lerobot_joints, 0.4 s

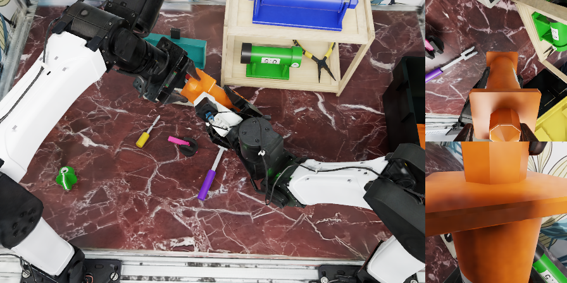R joints 51 99 39 48 23 -30, 345 9 149, 88 44 -20, 47 -68 56, 46. L joints -25 97 96 -64 26 -79, 326 70 228, 13 -55 -83, 70 -54 47, 42. Camera -49 19 822, 41 0 -91, 2 -100 1
{"right_j1.pos": 50.7, "right_j2.pos": 98.9, "right_j3.pos": 39.4, "right_j4.pos": 47.7, "right_j5.pos": 23.4, "right_j6.pos": -30.0, "right_grip.pos": 49, "left_j1.pos": -25.0, "left_j2.pos": 97.4, "left_j3.pos": 96.0, "left_j4.pos": -63.9, "left_j5.pos": 25.8, "left_j6.pos": -79.1, "left_grip.pos": 45}

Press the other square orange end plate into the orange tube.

{"right_j1.pos": 48.3, "right_j2.pos": 88.0, "right_j3.pos": 42.2, "right_j4.pos": 14.3, "right_j5.pos": 27.0, "right_j6.pos": -15.9, "right_grip.pos": 0, "left_j1.pos": -21.8, "left_j2.pos": 96.2, "left_j3.pos": 98.9, "left_j4.pos": -68.7, "left_j5.pos": 28.3, "left_j6.pos": -61.6, "left_grip.pos": 36}
